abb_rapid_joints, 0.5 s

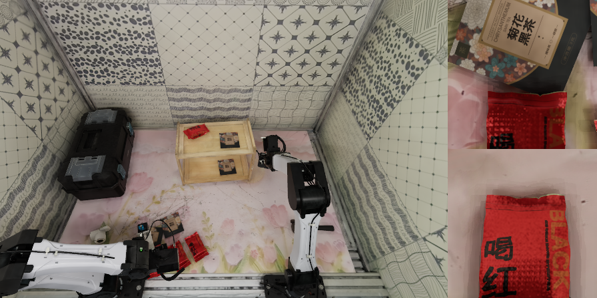R joints 7 122 79 -14 12 16, 510 -287 17, 54 -15 -83, -26 -97 1, 49. L joints -79 66 31 -59 -23 -98, 86 184 42, 34 13 -93, 30 -95 -2, 78. Camera -104 -49 882, 63 -2 -78, -1 -100 2
T_ROB_R: MoveAbsJ [6.6,122.1,79.5,-14.1,11.7,16.0], vmax, fine, tool0;
T_ROB_R: g_MoveTo 48.9;
T_ROB_L: MoveAbsJ [-79.4,66.2,31.1,-58.9,-23.1,-97.6], vmax, fine, tool0;
T_ROB_L: g_MoveTo 77.5;

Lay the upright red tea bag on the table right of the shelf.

T_ROB_R: MoveAbsJ [6.5,123.2,80.8,-12.0,11.6,15.3], vmax, fine, tool0;
T_ROB_R: g_MoveTo 64.4;
T_ROB_L: MoveAbsJ [-78.1,69.5,26.5,-49.5,-23.4,-95.4], vmax, fine, tool0;
T_ROB_L: g_MoveTo 78.5;
